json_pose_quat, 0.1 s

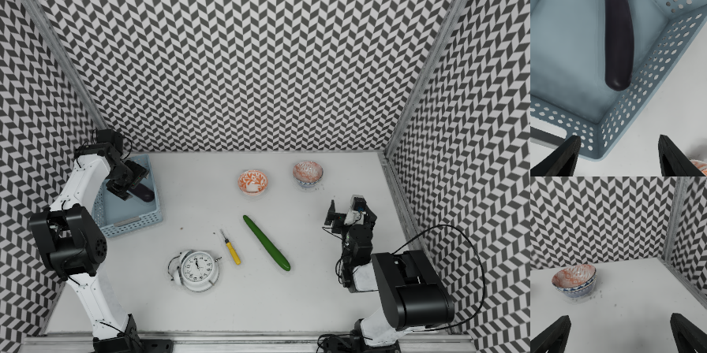R 380 -313 142, 98 -14 -11, -14 -99 -2, 95. L 460 371 148, 31 1 -95, 81 -53 26, 69. Camera -110 -52 895, 63 0 -78, -1 -100 -1
{"right": {"position": [0.380, -0.313, 0.142], "rotation": [0.039, 0.741, -0.061, 0.667], "gripper": 0.095}, "left": {"position": [0.460, 0.371, 0.148], "rotation": [0.073, 0.864, 0.478, 0.140], "gripper": 0.069}}

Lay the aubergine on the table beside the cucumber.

{"left": {"position": [0.495, 0.423, 0.133], "rotation": [0.109, 0.859, 0.487, 0.118], "gripper": 0.070}}
